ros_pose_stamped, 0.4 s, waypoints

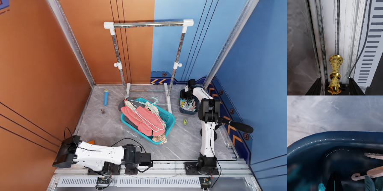R 569 -313 17, 40 9 -91, -14 -98 -16, 3. L 4 123 66, 0 1 -100, -100 1 0, 45. Camera -127 57 878, 64 0 -76, 0 -100 0
right_pose: {position: {x: 0.5692, y: -0.3129, z: 0.0166}, orientation: {x: -0.974, y: 0.087, z: -0.197, w: 0.066}}
right_gripper: {position: 0.0026}
left_pose: {position: {x: 0.0042, y: 0.1229, z: 0.0659}, orientation: {x: -0.704, y: 0.710, z: 0.002, w: 0.003}}
left_gripper: {position: 0.0445}

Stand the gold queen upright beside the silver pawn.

right_pose: {position: {x: 0.5609, y: -0.3101, z: 0.0677}, orientation: {x: -0.975, y: 0.084, z: -0.193, w: 0.070}}
right_gripper: {position: 0.0000}
left_pose: {position: {x: 0.0042, y: 0.1229, z: 0.0659}, orientation: {x: -0.703, y: 0.711, z: 0.001, w: 0.002}}
left_gripper: {position: 0.0435}
